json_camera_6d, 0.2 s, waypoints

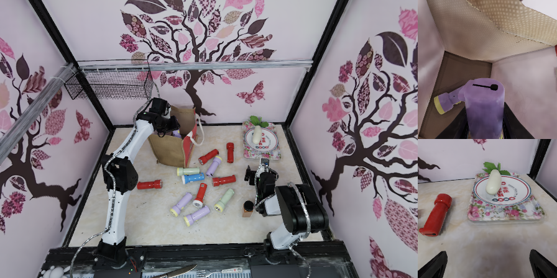R 247 149 946, 7 -51 86, 100 8 -4, 93. L -178 -64 1003, 32 8 94, 93 -24 -29, 36. Camera 913, -1 -64 -77
{"right": {"position": [0.247, 0.149, 0.946], "rotation": [0.046, -0.860, -0.509, 0.996, 0.076, -0.037], "gripper": 0.093}, "left": {"position": [-0.178, -0.064, 1.003], "rotation": [-0.200, -0.968, 0.152, 0.926, -0.237, -0.292], "gripper": 0.036}}

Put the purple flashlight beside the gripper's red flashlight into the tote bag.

{"right": {"position": [0.247, 0.149, 0.946], "rotation": [0.046, -0.860, -0.509, 0.996, 0.076, -0.038], "gripper": 0.093}, "left": {"position": [-0.186, -0.013, 1.044], "rotation": [-0.108, -0.940, 0.323, 0.944, -0.199, -0.263], "gripper": 0.000}}
